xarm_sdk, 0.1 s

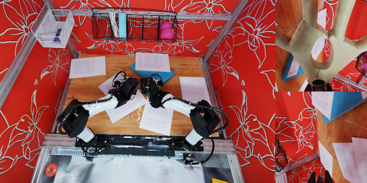R 382 -5 170, 83 33 -45, -47 -2 -88, 10. L 372 42 176, 86 -24 -45, 47 -1 88, 21. Camera -121 23 939, 47 0 -88, 3 -100 2
right.set_servo_cartesian([381.7, -5.0, 169.9, -117.1, 7.9, -72.6])
right.set_gripper_position(93)
left.set_servo_cartesian([371.7, 41.9, 175.6, 117.2, 6.1, 77.2])
left.set_gripper_position(184)

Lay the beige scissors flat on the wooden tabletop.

right.set_servo_cartesian([381.6, -6.2, 169.0, -117.1, 7.9, -72.6])
right.set_gripper_position(0)
left.set_servo_cartesian([371.7, 41.8, 175.5, 117.2, 6.1, 77.2])
left.set_gripper_position(411)
